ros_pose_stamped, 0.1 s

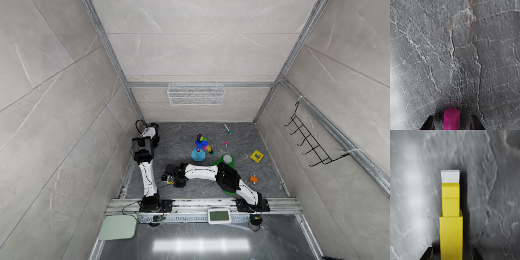R 140 181 18, 1 22 -97, 100 -2 1, 37. L 451 416 18, 3 25 -97, 99 -11 1, 34. Camera -122 65 910, 65 -1 -76, -1 -100 0
right_pose: {position: {x: 0.1398, y: 0.1808, z: 0.0179}, orientation: {x: -0.708, y: -0.697, z: -0.083, w: 0.077}}
right_gripper: {position: 0.0369}
left_pose: {position: {x: 0.4506, y: 0.4158, z: 0.0182}, orientation: {x: -0.738, y: -0.662, z: -0.097, w: 0.083}}
left_gripper: {position: 0.0336}

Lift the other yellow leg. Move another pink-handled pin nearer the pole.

right_gripper: {position: 0.0000}
left_pose: {position: {x: 0.4504, y: 0.4158, z: 0.0184}, orientation: {x: -0.738, y: -0.663, z: -0.097, w: 0.083}}
left_gripper: {position: 0.0000}
